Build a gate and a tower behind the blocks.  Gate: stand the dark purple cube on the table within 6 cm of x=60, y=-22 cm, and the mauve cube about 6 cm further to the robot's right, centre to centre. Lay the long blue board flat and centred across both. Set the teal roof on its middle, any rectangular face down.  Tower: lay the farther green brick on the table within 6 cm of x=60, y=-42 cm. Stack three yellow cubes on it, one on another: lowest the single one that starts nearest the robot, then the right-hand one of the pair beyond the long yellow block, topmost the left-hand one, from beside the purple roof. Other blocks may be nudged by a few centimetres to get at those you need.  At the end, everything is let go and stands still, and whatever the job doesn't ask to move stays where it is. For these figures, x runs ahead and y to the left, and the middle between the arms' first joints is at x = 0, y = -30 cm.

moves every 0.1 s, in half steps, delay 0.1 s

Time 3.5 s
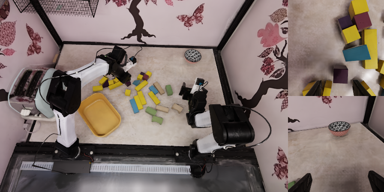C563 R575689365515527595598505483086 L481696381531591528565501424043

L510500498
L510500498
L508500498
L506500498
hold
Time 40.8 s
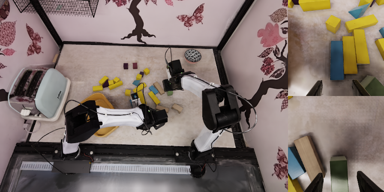C563 R545702369494592539598499519050 L496698330477574564594500534041

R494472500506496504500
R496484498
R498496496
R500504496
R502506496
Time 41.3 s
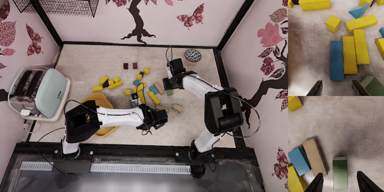C563 R544698370491590542598500521050 L496698330477574564594500534041

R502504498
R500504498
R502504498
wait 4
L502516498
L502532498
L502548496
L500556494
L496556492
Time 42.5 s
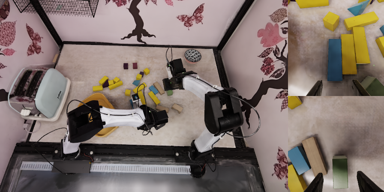C563 R544698369491591541598500521050 L497703330477574564594500533041

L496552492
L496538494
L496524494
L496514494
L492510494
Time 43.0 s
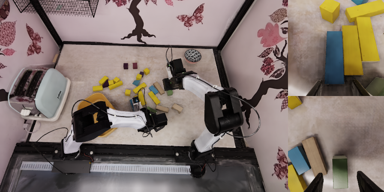C563 R544698369491591541598500521050 L498709330478574564594499533041

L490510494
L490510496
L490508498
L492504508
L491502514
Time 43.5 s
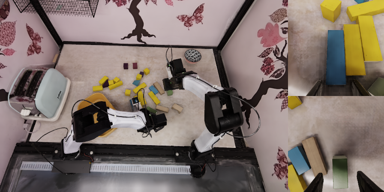C563 R544698369491591541598500521050 L497709330478574564594499533041

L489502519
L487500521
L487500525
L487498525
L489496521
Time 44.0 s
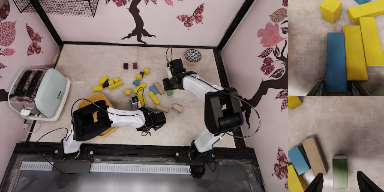C563 R544698369491591541598500521050 L496710333478574564594499533041

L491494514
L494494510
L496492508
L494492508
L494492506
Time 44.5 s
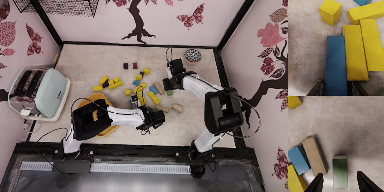C563 R544698369492591541598500521050 L496711334478574564594500533041

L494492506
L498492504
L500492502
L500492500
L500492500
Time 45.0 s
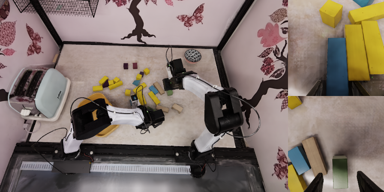C563 R544698369491591541598500521050 L495711334477574564594501533041

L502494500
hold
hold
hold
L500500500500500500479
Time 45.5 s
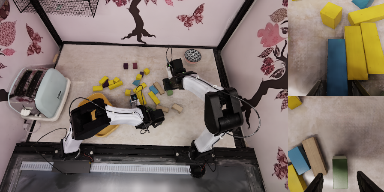C563 R544698369491591542598500521050 L495710334478574564594500533041

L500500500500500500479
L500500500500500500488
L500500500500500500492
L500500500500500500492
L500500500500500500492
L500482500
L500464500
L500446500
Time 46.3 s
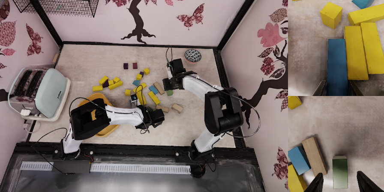C563 R544698369491591542598500521050 L494709334477574564594501533029

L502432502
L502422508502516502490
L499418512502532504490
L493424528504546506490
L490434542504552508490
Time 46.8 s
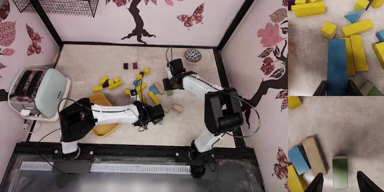C563 R544698369491591541598500521050 L494694335485574566597499523029

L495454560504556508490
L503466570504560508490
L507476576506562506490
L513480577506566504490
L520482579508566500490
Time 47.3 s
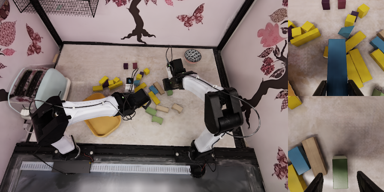C563 R544698369491591541598500521050 L487689348501574567600505493029

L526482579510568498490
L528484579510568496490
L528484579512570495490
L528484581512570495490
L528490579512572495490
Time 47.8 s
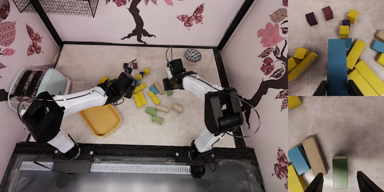C563 R544698369491591541598500521050 L483688363522575562592506461029

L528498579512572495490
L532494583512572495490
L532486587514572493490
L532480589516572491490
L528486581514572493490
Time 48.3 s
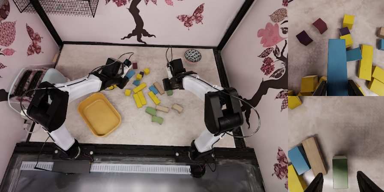C563 R544698369491591541598500521050 L480690377539576553575507435029

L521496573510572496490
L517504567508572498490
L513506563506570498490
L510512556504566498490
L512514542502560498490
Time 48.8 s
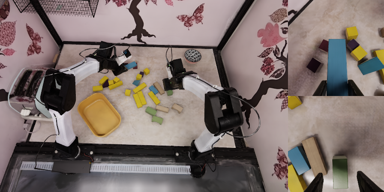C563 R544698369491591541598500521050 L479689395555574539548510413029

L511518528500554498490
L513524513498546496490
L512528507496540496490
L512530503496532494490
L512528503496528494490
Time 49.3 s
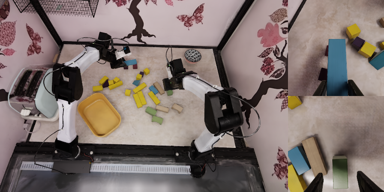C563 R544698369491591541598500521050 L478691404562575524522512403029

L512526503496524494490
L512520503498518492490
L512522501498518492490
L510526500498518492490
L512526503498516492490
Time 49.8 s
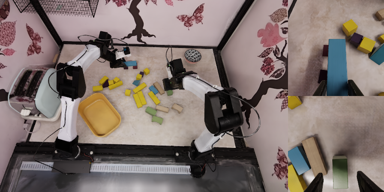C563 R544698369491591541598500521050 L478693404563576518513512402029

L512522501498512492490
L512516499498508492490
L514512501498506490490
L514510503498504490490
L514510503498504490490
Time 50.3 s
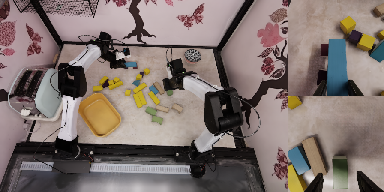C563 R544698369491591541598500521050 L478695404564575514509511401029

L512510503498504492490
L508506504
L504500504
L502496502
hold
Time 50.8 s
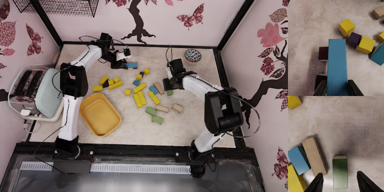C563 R544698369491591541598500521050 L480696404567573512508509401029

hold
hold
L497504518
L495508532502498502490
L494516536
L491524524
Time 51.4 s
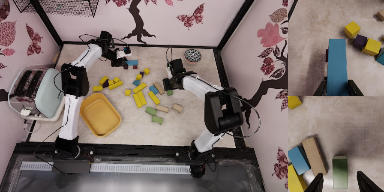C563 R544698369491591541598500521050 L480695410568572516508514401029

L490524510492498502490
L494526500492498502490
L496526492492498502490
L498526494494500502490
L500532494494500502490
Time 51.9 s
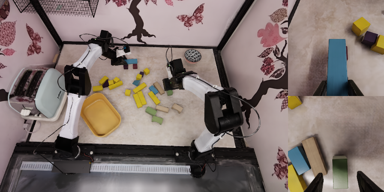C563 R544698369491591541598500521050 L479698412567572515509513401029

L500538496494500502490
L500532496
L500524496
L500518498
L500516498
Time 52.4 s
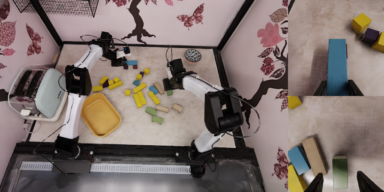C563 R544698369491591541598500521050 L479700412567573514509511401029

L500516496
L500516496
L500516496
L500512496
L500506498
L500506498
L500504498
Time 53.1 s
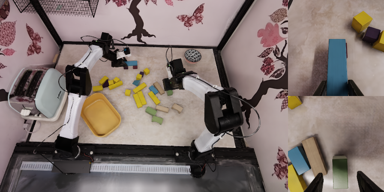C563 R544698369491591541598500521050 L479702412567573514509511401029

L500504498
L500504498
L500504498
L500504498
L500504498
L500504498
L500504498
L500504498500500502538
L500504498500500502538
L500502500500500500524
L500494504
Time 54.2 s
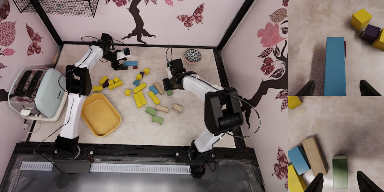C563 R544698369491591541598500521050 L478703411567574513509509401065

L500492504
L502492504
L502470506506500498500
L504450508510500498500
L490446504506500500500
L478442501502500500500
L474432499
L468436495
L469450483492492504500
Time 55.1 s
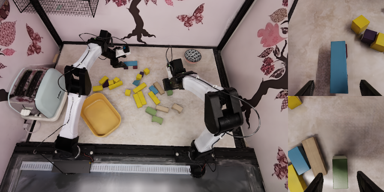C563 R544698369491591541598500521050 L477696412566573515508512401065

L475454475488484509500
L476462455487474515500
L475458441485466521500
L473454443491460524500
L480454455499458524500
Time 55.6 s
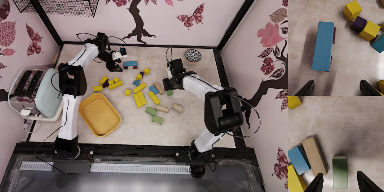C563 R544698369491591541598500521050 L471699403557581510519499402065

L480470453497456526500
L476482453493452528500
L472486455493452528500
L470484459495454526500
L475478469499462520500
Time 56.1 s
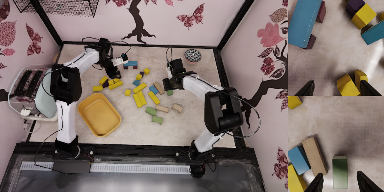C563 R544698369491591541598500521050 L467700390538592513541496409065

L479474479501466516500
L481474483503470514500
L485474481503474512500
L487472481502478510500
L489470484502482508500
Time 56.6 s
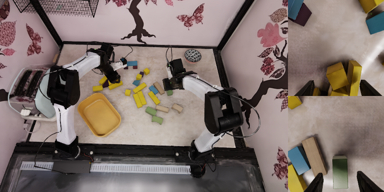C563 R544698369491591541598500521050 L463702383524596513557497418065

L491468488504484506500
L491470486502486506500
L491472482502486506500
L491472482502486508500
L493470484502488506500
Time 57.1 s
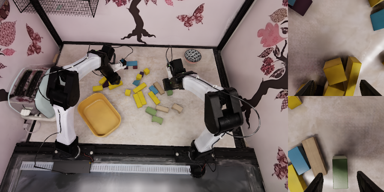C563 R544698369491591541598500521050 L462703380519597513562498422065

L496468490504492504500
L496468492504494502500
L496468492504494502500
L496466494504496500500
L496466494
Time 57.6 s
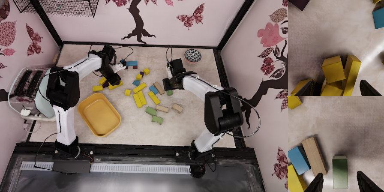C563 R544698369491591541598500521050 L462703380518598513564499423065

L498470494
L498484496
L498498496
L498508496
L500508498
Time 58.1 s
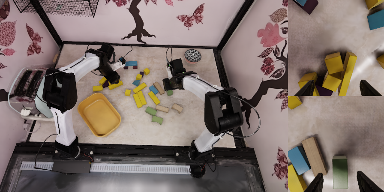C563 R544698369491591541598500521050 L462698380518597516565501424065

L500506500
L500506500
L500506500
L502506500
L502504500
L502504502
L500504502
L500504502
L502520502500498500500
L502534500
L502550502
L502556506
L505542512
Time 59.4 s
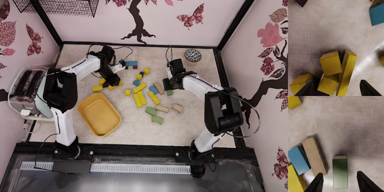C563 R544698369491591541598500521050 L461703378517597514565499424065

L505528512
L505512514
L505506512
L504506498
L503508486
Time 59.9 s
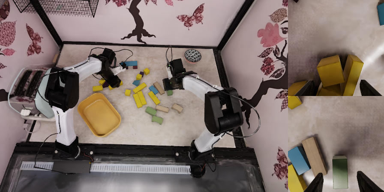C563 R544698369491591541598500521050 L462707378517597515565500424065

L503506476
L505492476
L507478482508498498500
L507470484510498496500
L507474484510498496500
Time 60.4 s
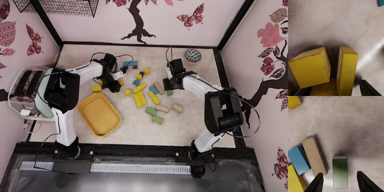C563 R544698369491591541598500521050 L462711371516598511565498424065

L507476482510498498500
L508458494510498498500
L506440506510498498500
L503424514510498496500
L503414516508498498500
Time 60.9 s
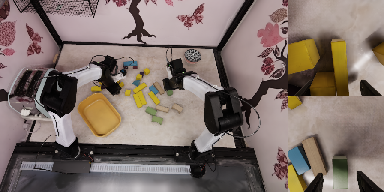C563 R544698369491591541598500521050 L462707367516598512565499424065

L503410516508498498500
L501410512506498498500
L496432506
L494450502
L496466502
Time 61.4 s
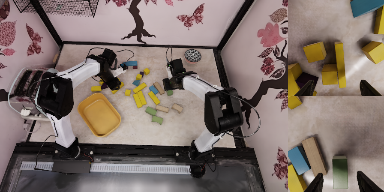C563 R544698369491591541598500521050 L463698369516598513565499424065

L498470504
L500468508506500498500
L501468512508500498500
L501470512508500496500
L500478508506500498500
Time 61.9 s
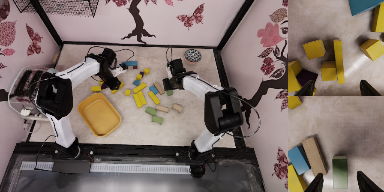C563 R544698369491591541598500521050 L463695369517598514565500424065

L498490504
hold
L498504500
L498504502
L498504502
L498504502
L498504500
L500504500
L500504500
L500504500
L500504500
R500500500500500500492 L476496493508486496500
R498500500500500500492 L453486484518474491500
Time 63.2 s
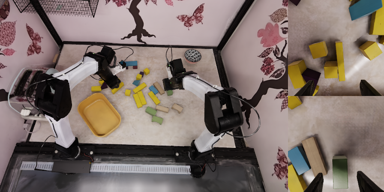C563 R544698369491591541598500521047 L463693369517597516566500425065

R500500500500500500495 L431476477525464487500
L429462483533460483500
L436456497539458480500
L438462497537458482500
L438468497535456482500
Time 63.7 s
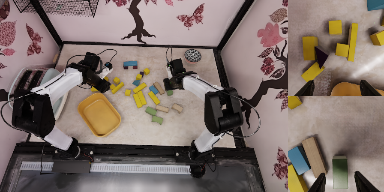C563 R544698369491591541598500521043 L449689363519593532581504441065

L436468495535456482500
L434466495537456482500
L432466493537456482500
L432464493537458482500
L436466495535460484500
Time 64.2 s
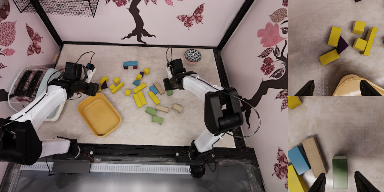C563 R544698369491591541598500521043 L433683357515582556595504469065

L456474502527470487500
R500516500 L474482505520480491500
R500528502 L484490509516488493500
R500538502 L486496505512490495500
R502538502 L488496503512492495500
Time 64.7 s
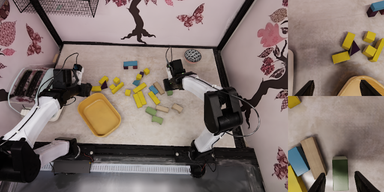C563 R544701369492591541598500521043 L427680356510575565598502482065

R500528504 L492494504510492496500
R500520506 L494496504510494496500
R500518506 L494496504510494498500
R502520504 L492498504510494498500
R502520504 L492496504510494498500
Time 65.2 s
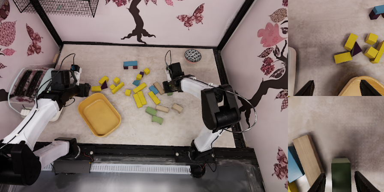C563 R544706369492591541598500521043 L425679356509574567599501485065

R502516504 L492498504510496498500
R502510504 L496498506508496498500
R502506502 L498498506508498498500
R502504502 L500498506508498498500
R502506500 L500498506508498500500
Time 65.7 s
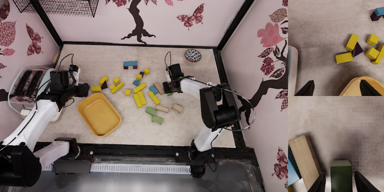C563 R544707369492591542598500520043 L424679356509573568599500487065

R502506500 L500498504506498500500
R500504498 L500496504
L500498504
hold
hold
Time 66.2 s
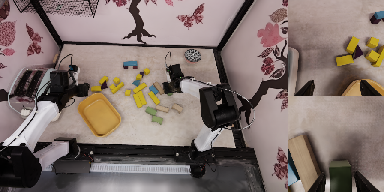C563 R545708369492591541598500520042 L424678357508571570599500488065

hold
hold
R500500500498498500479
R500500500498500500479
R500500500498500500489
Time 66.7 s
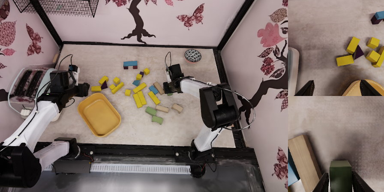C563 R545708369492591541598500521030 L424678357508571570599501488065

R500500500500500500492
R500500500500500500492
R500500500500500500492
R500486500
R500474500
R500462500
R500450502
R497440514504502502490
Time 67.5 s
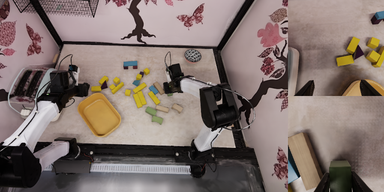C563 R545708368492592538598500521030 L424678357508571570599501488065

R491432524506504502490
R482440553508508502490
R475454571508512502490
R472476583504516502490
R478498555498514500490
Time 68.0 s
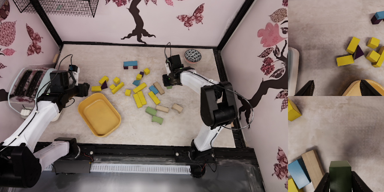C563 R542699378492590542598501519030 L424678357508571570599501488065

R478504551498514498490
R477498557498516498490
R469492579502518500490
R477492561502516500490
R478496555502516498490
